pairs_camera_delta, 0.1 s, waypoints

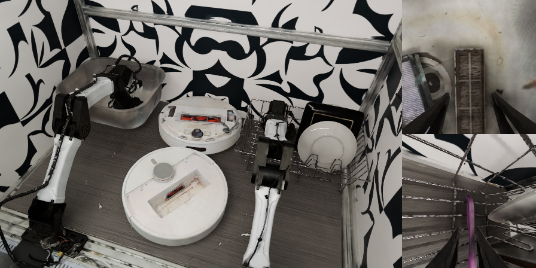R 346 18 1199, 53 23 82, 85 -17 -50, 26. L -295 -99 1318, 18 40 90, 91 28 -30, 71. Camera 892, 0 -72 -69

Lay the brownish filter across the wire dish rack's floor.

R: position x=-1 y=-9 z=-10 rotation rx=-0.3 ry=-0.2 rz=-0.1 grip=+1 | L: position x=-1 y=+1 z=+0 rotation rx=-0.5 ry=-0.2 rz=+0.1 grip=-35
